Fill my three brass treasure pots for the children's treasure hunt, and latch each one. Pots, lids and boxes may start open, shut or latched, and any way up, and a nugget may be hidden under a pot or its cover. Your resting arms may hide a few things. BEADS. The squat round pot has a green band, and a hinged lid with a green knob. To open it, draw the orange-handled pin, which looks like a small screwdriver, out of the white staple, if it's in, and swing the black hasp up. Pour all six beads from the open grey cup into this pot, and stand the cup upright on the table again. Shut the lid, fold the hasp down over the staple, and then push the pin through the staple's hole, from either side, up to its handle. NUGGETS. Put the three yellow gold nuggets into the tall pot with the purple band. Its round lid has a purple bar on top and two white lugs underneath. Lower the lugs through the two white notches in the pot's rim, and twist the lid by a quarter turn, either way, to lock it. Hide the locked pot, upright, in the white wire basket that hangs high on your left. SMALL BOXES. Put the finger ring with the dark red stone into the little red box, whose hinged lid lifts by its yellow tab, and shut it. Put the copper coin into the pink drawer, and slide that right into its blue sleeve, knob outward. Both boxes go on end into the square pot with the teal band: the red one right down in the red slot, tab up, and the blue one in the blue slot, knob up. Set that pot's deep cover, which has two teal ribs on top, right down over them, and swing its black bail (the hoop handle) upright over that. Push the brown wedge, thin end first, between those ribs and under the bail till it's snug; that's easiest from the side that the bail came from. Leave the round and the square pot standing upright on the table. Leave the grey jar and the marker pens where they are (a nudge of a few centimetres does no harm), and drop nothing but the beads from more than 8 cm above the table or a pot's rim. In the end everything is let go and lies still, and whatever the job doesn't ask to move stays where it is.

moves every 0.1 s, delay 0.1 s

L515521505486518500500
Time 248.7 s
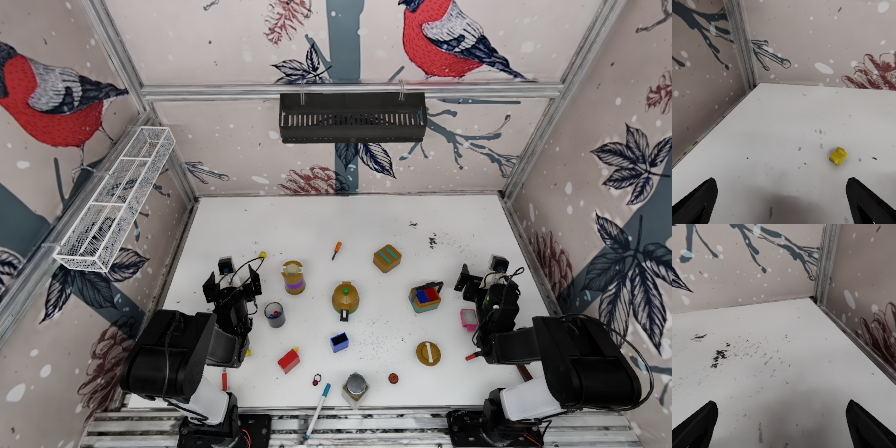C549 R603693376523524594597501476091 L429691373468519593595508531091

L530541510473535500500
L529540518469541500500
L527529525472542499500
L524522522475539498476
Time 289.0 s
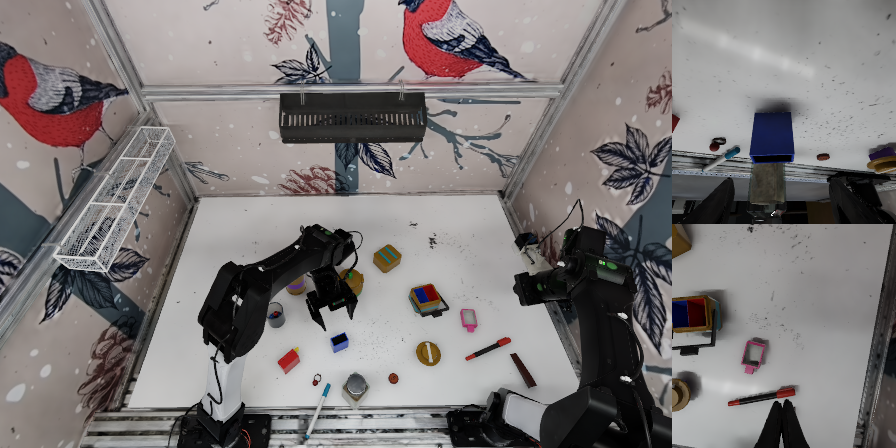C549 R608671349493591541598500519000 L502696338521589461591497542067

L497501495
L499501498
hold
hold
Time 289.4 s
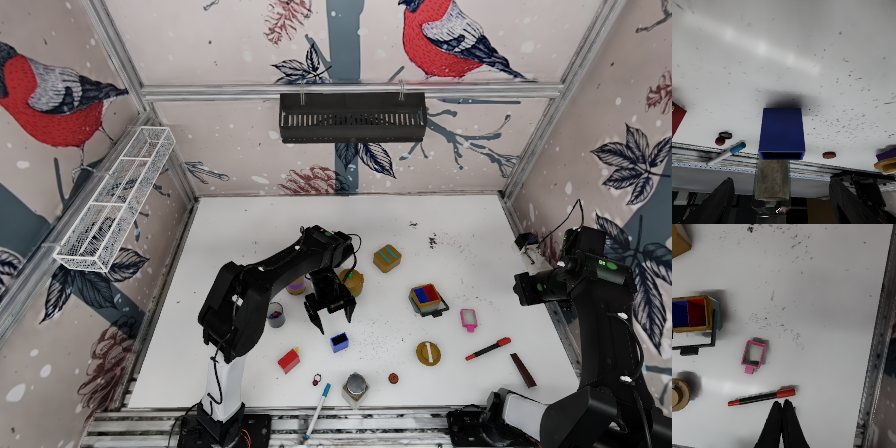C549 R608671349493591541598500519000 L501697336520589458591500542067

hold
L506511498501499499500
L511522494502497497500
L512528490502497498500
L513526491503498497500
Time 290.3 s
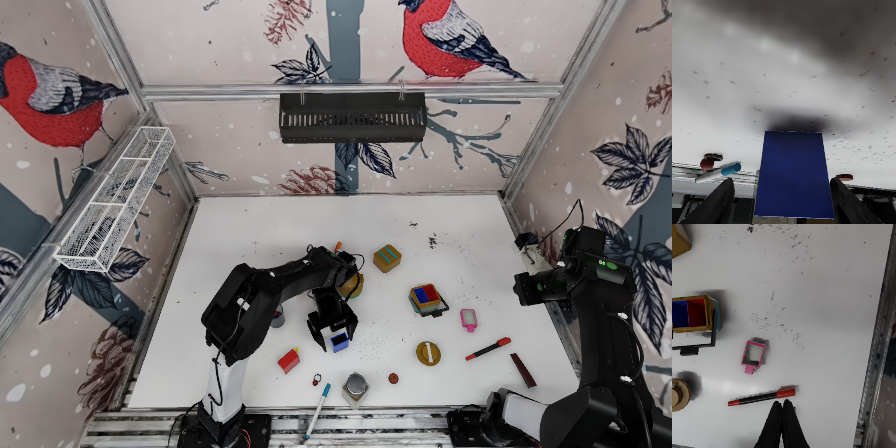C549 R608671349493591541598500519000 L502708328518587455590503543067

L507499505504499497500
L505499504503499498500
L504498503503499498500
L504498503503500498500
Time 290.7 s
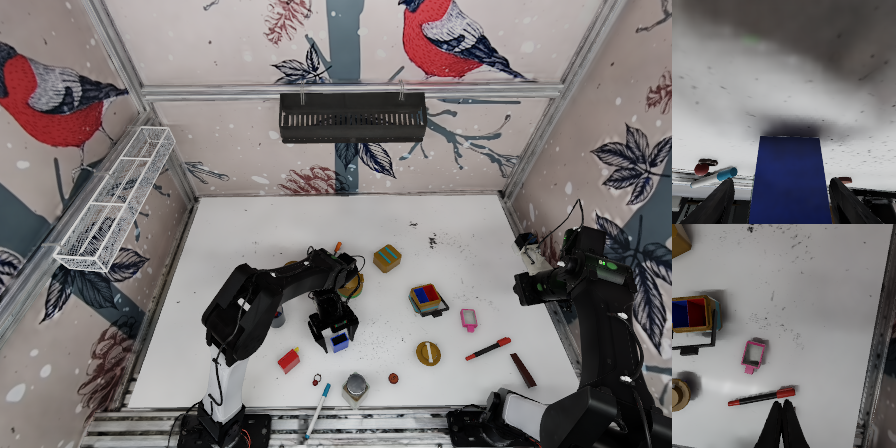C549 R608671349493591541598500519000 L503709329520588456590502544067

L503498502502500498492
L503497502502500499492
L502497502501500499484
L501497501501500499484
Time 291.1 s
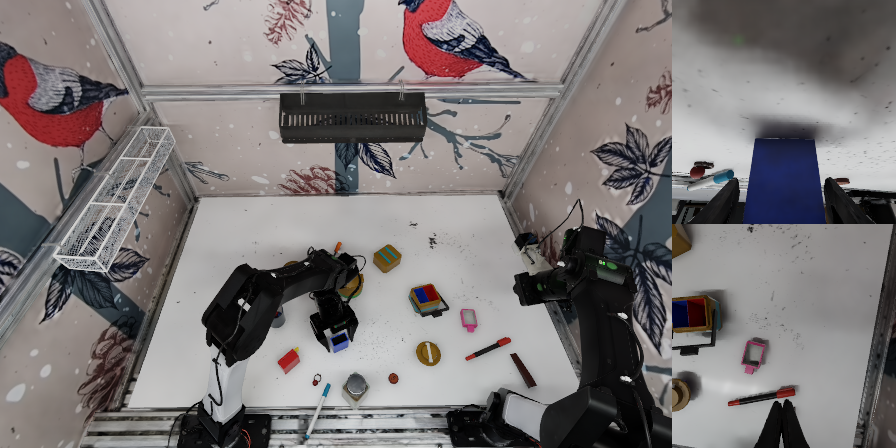C549 R608671349493591541598500519000 L504709329520588457590501544057

L501498501501500499484
L500498501501500500487
L500499500500500500492
L499500500500500500493
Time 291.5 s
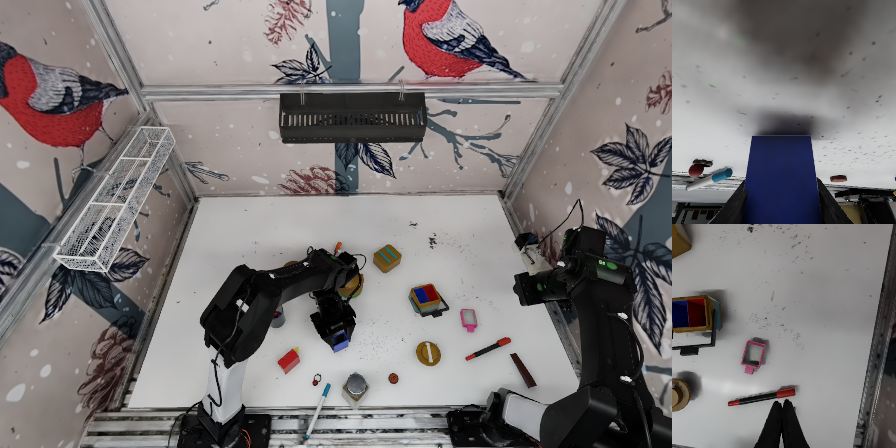C549 R608671349493591541598500519000 L504709329521588458590499544042

L499501500500500500493
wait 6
L491485502501500506490
L482470503503499512490
L484463513513501520490
L489462523524504524490
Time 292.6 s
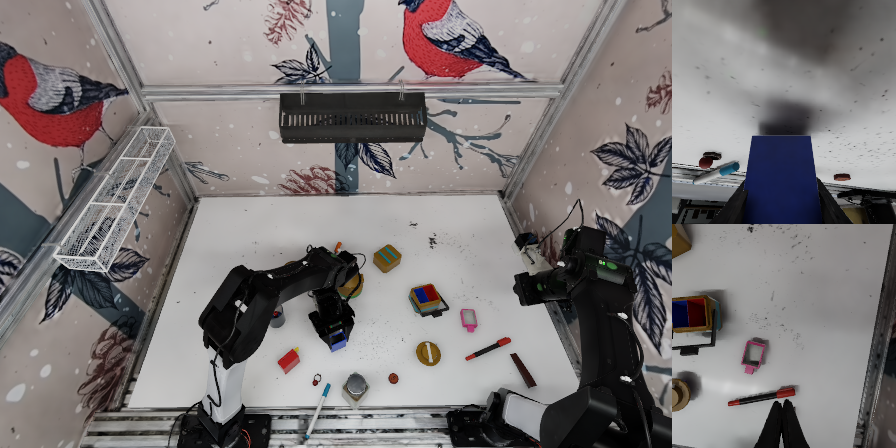C549 R608671349493591541598500519000 L502705330517590459590503544041

L494474528531506528490
L495484529535507531490
L496491533538504530490
L499494539542503528490
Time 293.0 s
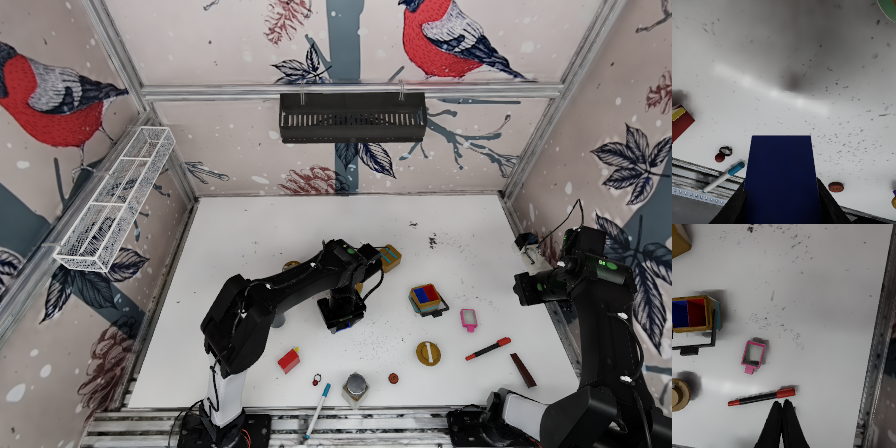C549 R608671349493591541598500519000 L505696335496599486592509538041

L505497541545502525490
L512498543547502522490
L524496543551502515490
L532494543554502509490
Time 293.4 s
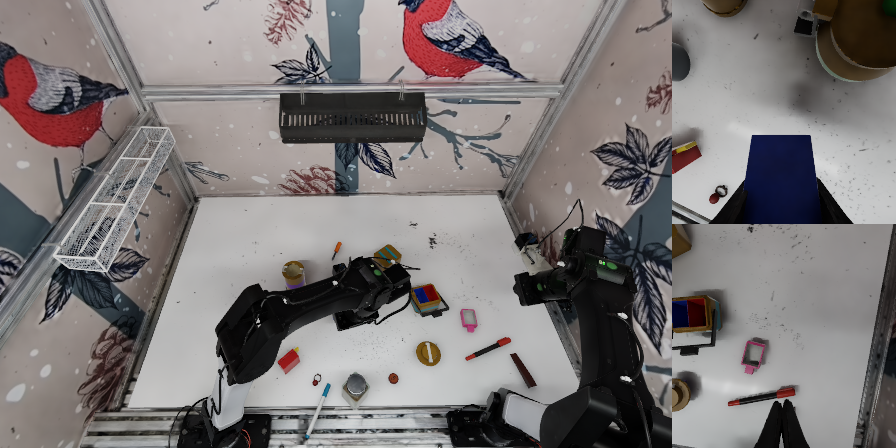C549 R608671349493591541598500519000 L508695341475594524592515537041

L536500536555502505490
L536509528555502503490
L530530514548504506490
L527542504541506508490
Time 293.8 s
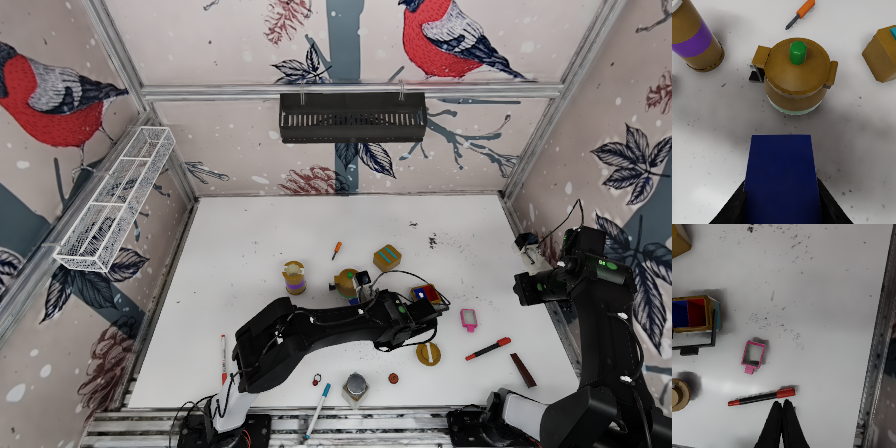C549 R608671349493591541598500519000 L518698347473572564593504536041

L518529504530504506490
L511510508521502503490
L506493512516500499490
L503489513513500500490
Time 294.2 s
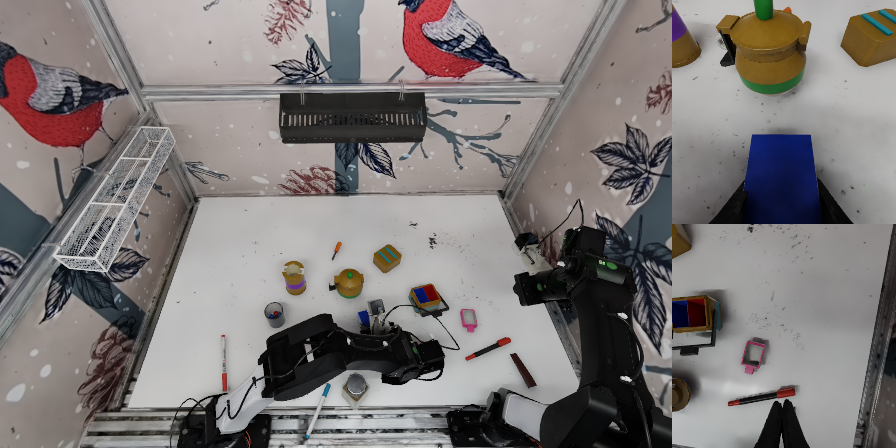C549 R608671349493591541598500519000 L523710344473556579595503531041

L501492511510500501490
L499493509509500502490
L498495507507500503490
L497497506505500503490
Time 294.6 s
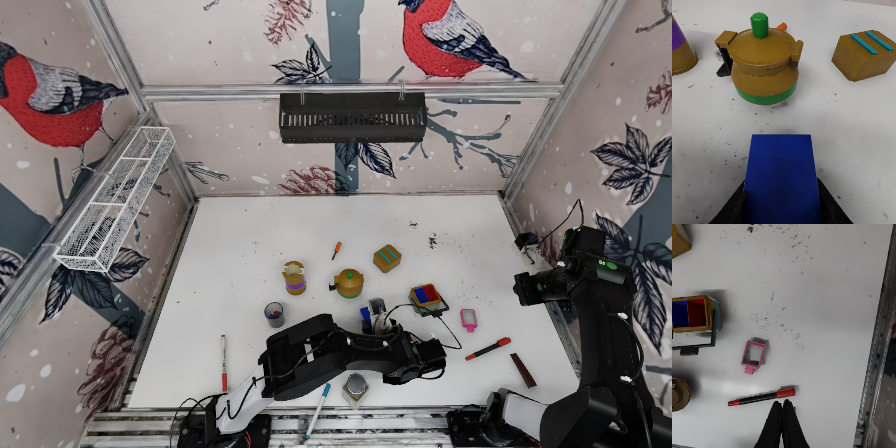C549 R608671349493591541598500519000 L524708346474551582595498531041

L497500504503500503490
L498502502
L498503501
L499504499
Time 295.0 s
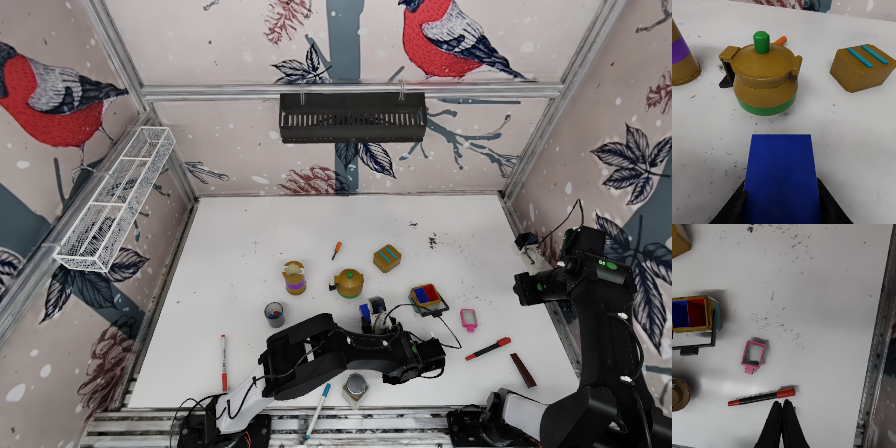C549 R608671349493591541598500519000 L524706347473547584595498531041

L500502499
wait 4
L501510500499500499490
L502520500
L500524500
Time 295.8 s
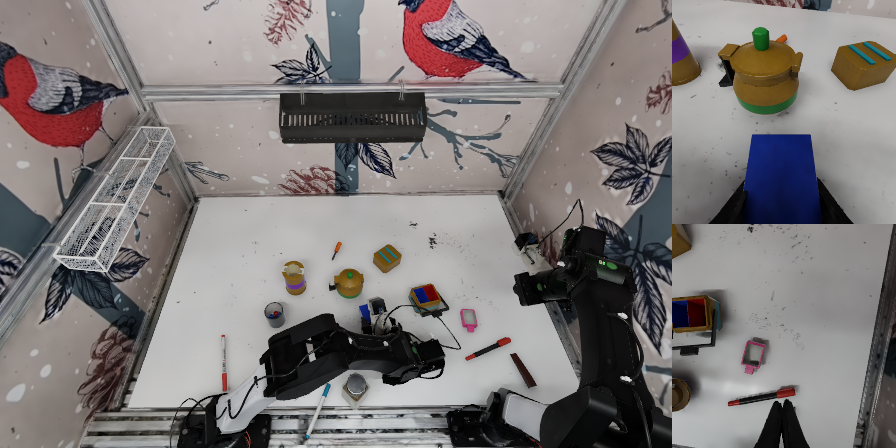C549 R608671349493591541598500519000 L524708347473547584595500531041

L499525500499500500490
L500514500499500499520
L502506501500500497520
L502502501500500497514
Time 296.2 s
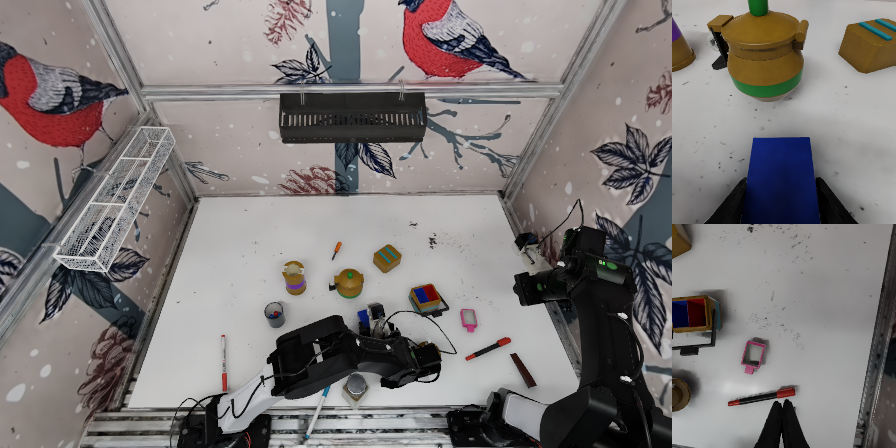C549 R608671349493591541598500519000 L523714347472547584595502531052

hold
hold
hold
hold
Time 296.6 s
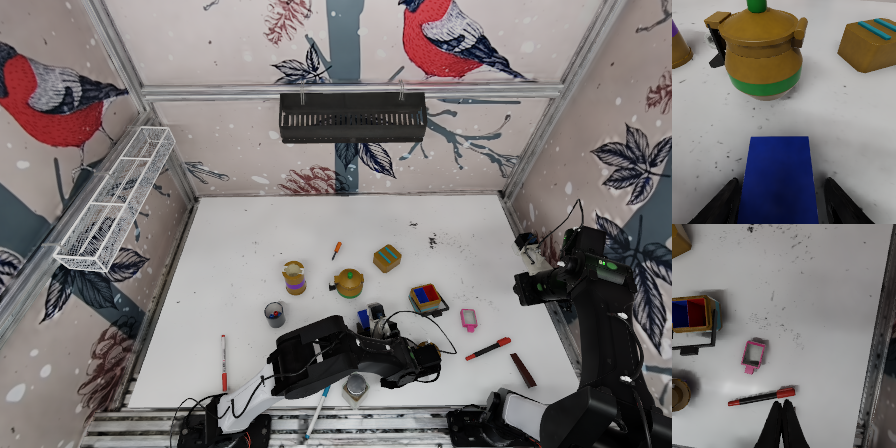C549 R608671349493591541598500519000 L523715347473547584595501530060

hold
hold
hold
hold
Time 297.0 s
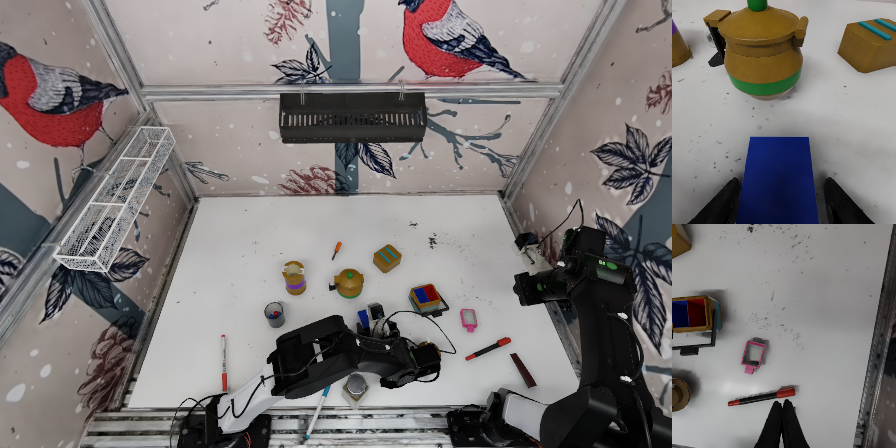C549 R608671349492591541598500519000 L523715348473547584595500531060

hold
R482510488497498499500 L502492482496501503500
R464519476495496498500 L504486465492502507500
R448525466494493497500 L488471474485500510500
R447523464495493496500 L474458488480499510500
R448523467496494496514 L453448510477495510500
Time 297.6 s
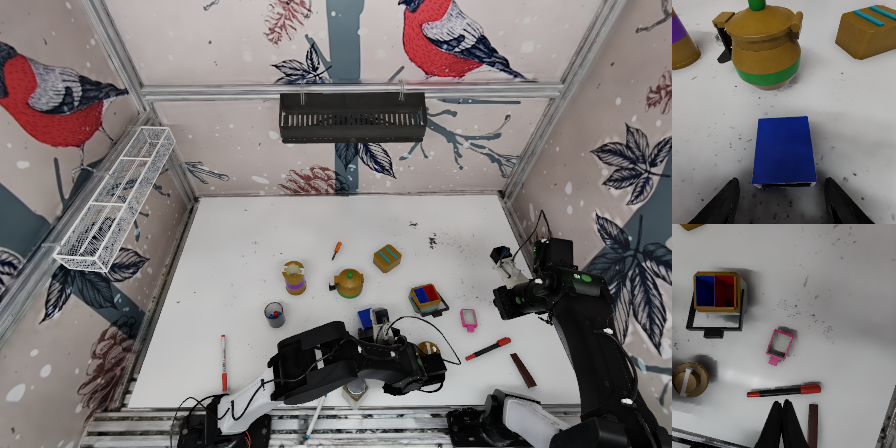C549 R594678341489593535595500530000 L523712342471551581595509528060

R450524469495495496506 L441442525475494510500
R451524472496495497513 L440448528473496511500
R452521475497496498507 L445457525471499511500
R452521478498496499529 L450465522470503507500
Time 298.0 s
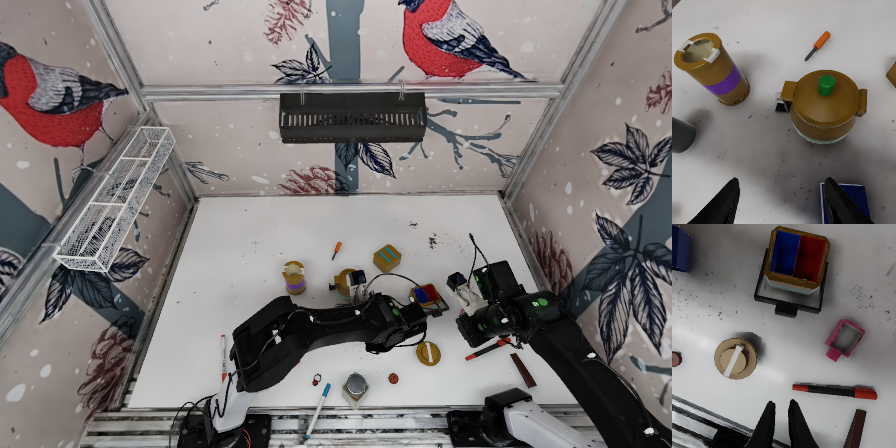C549 R574686329486596526588499548011 L506694352461565565592520535060

R450519480499497500523 L452466522470505501500
R445522478498495499524 L444473516470507497500
R440524475497492499513 L440478513471510493500
R443527471496490497507 L438487507473513490500
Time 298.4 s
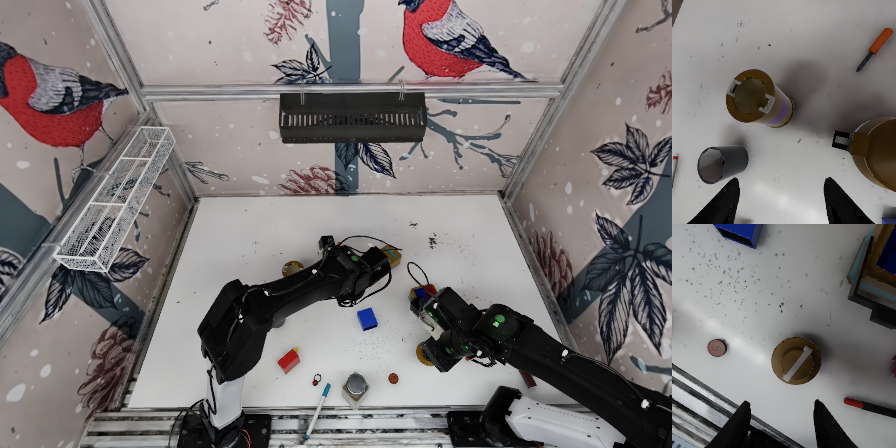C549 R556693318484597518578501563046 L486685361458579545590531530060

R447528469496488495500 L437495503474516488500
R466517482499494498500 L439500496478520485500
R481505496 L443500493483524482500
R491495507503505503500 L445496485491528479500
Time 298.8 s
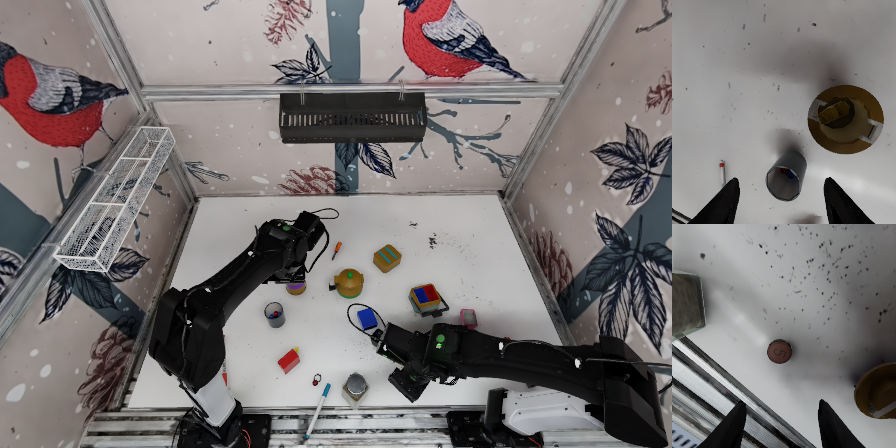C549 R543704307490599508566500575049 L459683362469592524594528518060

R495493508503504502500 L449490482497530478500
R497494507503503502500 L454482476506533478500
R497494507503503501500 L460475473512535479500
R497494507503502501500 L458469472519526485500
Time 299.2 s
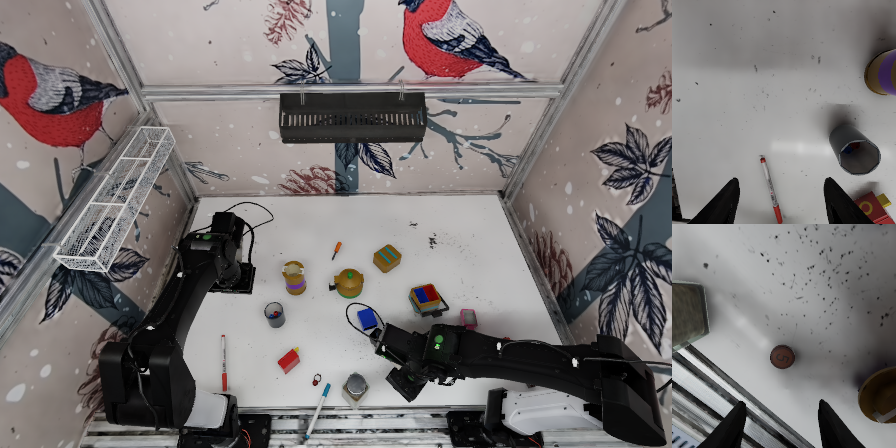C549 R542704307489599509568501574049 L435681352491597522600509501060

R497494505502502501500 L454465474522516490500
R499497503 L474475486517512494500
L496486498511512496500
L513495508506514496500
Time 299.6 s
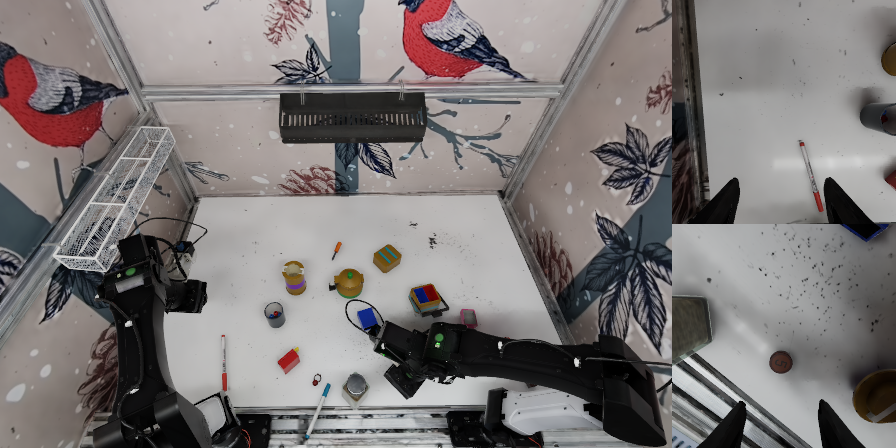C549 R540702309488599512569500572049 L417672342499593537600503495060

L512496509505509496500
L510495508504506497500
L508496508504504497500
L506496507503503497500
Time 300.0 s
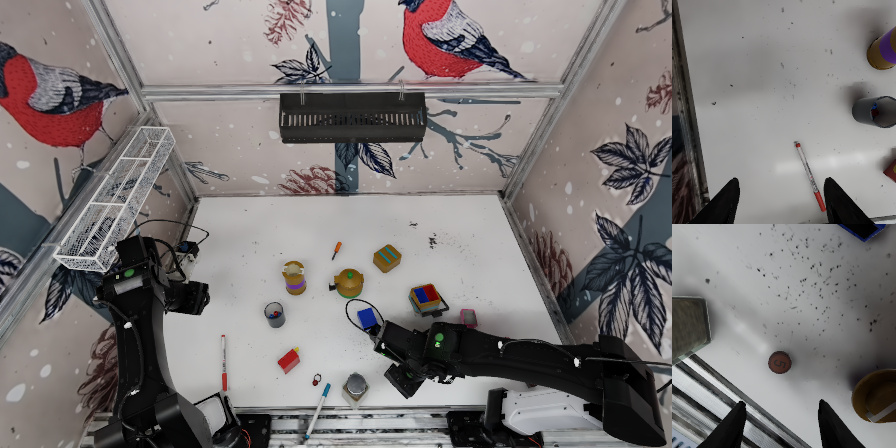C549 R540702309488599512569500572049 L419672342504592539599501488060

L504496506503502498500
L502497505
L500497505
L499497504
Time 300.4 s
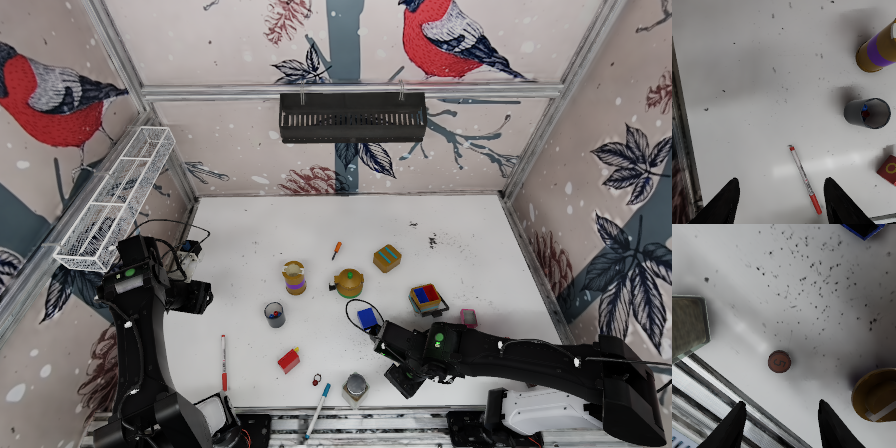C549 R541702309488599512569500572049 L421672343507591540599499485060

L498497503
L498498502
L498498502
L498498501
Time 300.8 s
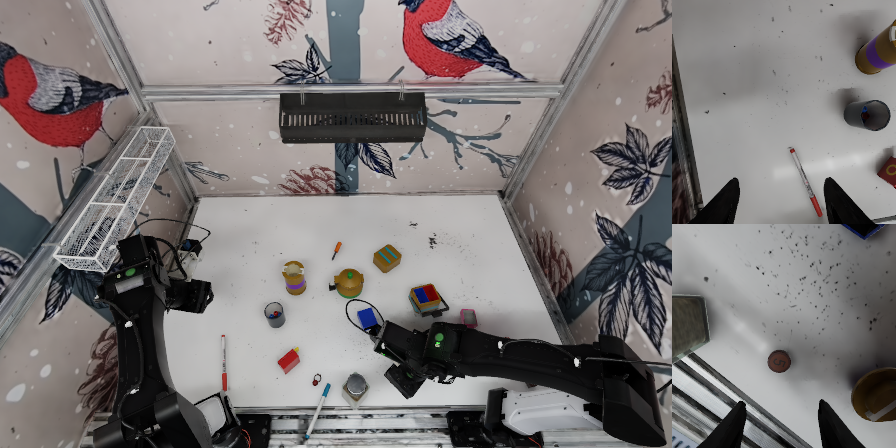C549 R541702309489599512569500572049 L421672343507591541599499485060

L498498501
L499498500
L499498500
hold
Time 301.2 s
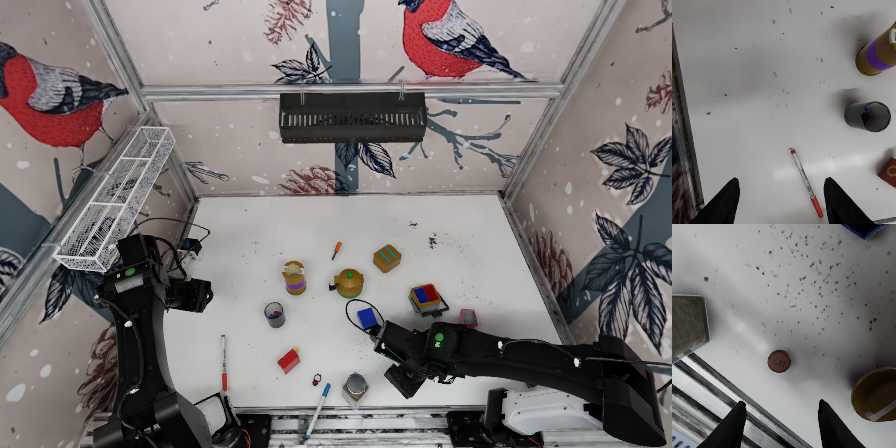C549 R541702309489599512569500572049 L421671344507591541599499485060

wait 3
R492511503501499503500
R485523507502499505500
R485531507501499504500
R490536505
